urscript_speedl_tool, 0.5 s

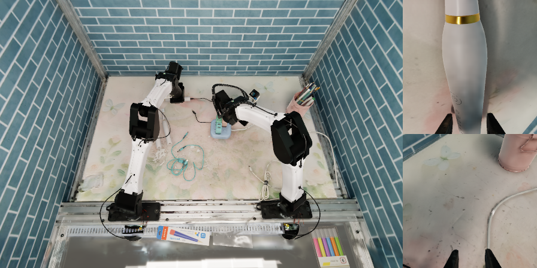R 224 817 577, 58 61 54, 67 1 -74, 26. L -98 906 723, 18 92 34, -3 -34 94, 34. Camera 930, 1 87 49, 100 -1 0

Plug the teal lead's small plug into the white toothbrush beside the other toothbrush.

speedl(in_tool([-0.045, -0.050, -0.096, 0.13, -0.07, -0.04]), a=5) # right
rq_move(182) # right
speedl(in_tool([0.001, -0.002, -0.067, 0.09, 0.03, 0.24]), a=5) # left
rq_move(161) # left
